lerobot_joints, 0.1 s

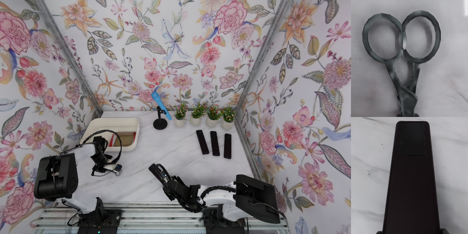R joints 72 78 23 10 22 15, 155 -22 54, 56 51 -66, 72 -69 8, 47. L joints 9 94 49 -45 -1 114, 247 351 20, -2 2 -100, -97 25 2, 10. Camera -112 -68 870, 68 0 -73, 0 -100 0
{"right_j1.pos": 72.0, "right_j2.pos": 78.2, "right_j3.pos": 22.7, "right_j4.pos": 10.5, "right_j5.pos": 22.0, "right_j6.pos": 15.1, "right_grip.pos": 50, "left_j1.pos": 9.4, "left_j2.pos": 93.7, "left_j3.pos": 48.7, "left_j4.pos": -45.5, "left_j5.pos": -1.2, "left_j6.pos": 114.4, "left_grip.pos": 11}

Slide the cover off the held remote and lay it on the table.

{"right_j1.pos": 71.5, "right_j2.pos": 77.3, "right_j3.pos": 23.0, "right_j4.pos": 18.1, "right_j5.pos": 22.5, "right_j6.pos": 15.4, "right_grip.pos": 1, "left_j1.pos": 9.8, "left_j2.pos": 94.2, "left_j3.pos": 48.5, "left_j4.pos": -44.5, "left_j5.pos": -0.4, "left_j6.pos": 116.7, "left_grip.pos": 0}
